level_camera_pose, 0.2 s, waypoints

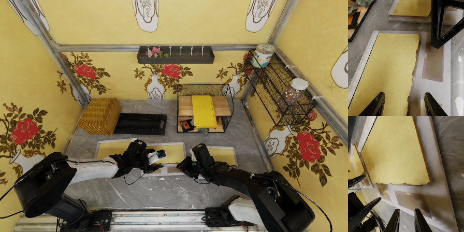R 27 763 290, -66 70 26, 65 71 -28, 19. L -78 753 322, 68 67 30, 24 19 -95, 53. Camera 799, 0 77 64, 100 1 0
R507691322434570526565571472019 L480688331568567530524519405053

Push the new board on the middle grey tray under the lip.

R507691322434571526565571472020 L480688331568567530524519405054
